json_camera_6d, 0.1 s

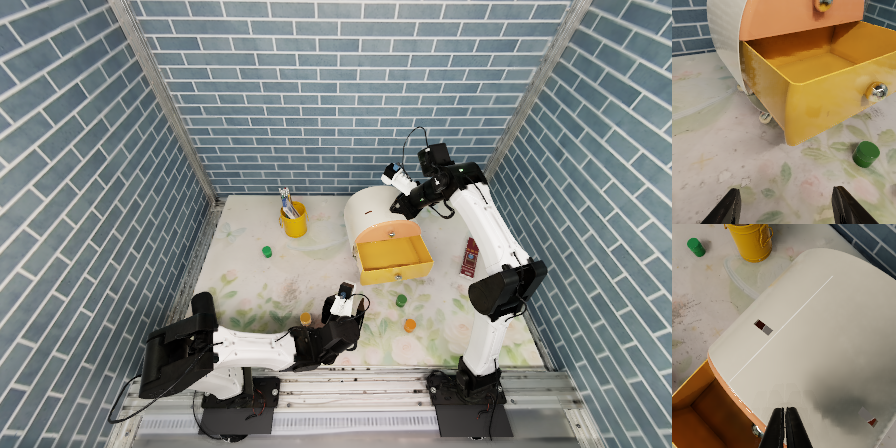R 172 -45 809, -49 25 83, 63 -56 54, 0. L 43 212 778, 38 -45 81, 92 27 -28, 55. Camera 881, 1 -64 -77
{"right": {"position": [0.172, -0.045, 0.809], "rotation": [-0.608, -0.785, -0.117, 0.625, -0.564, 0.539], "gripper": 0.000}, "left": {"position": [0.043, 0.212, 0.778], "rotation": [0.096, -0.851, -0.516, 0.922, 0.272, -0.276], "gripper": 0.055}}

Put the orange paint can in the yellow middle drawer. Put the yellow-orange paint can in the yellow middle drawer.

{"right": {"position": [0.183, -0.020, 0.780], "rotation": [-0.652, -0.746, -0.137, 0.591, -0.613, 0.524], "gripper": 0.000}, "left": {"position": [0.018, 0.231, 0.789], "rotation": [0.256, -0.883, -0.394, 0.871, 0.387, -0.302], "gripper": 0.056}}
